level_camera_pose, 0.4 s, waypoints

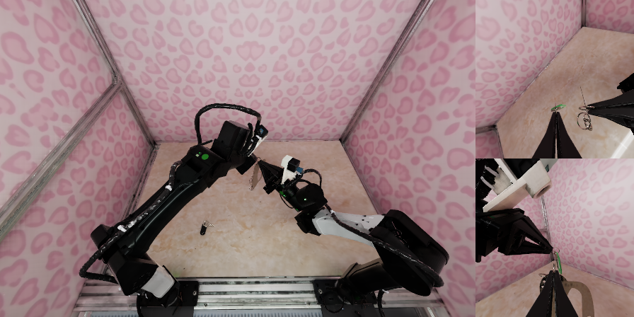R 79 501 392, -69 -31 66, 64 16 75, 2. L 28 470 418, 38 61 70, 67 34 -66, 1. Camera 800, -1 77 64, 100 1 0
R520625348431469566564516575002 L507617355538561570567534434001

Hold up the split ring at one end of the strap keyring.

R519625349431468565563517575000 L507618355538562569566534433000
